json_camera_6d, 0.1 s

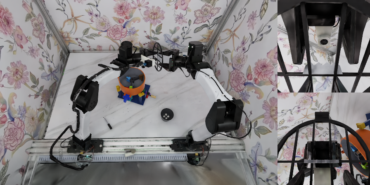R 121 -184 803, -85 -23 47, 4 86 51, 58. L 97 -206 838, 97 -15 19, 3 85 52, 33. Camera 903, 0 -50 -87
{"right": {"position": [0.121, -0.184, 0.803], "rotation": [0.525, -0.451, 0.722, 0.045, 0.861, 0.506], "gripper": 0.058}, "left": {"position": [0.097, -0.206, 0.838], "rotation": [0.238, 0.498, -0.834, 0.033, 0.854, 0.520], "gripper": 0.033}}

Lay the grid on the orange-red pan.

{"right": {"position": [0.117, -0.187, 0.801], "rotation": [0.522, -0.469, 0.713, 0.041, 0.848, 0.528], "gripper": 0.059}, "left": {"position": [0.097, -0.206, 0.838], "rotation": [0.238, 0.498, -0.834, 0.033, 0.854, 0.520], "gripper": 0.000}}
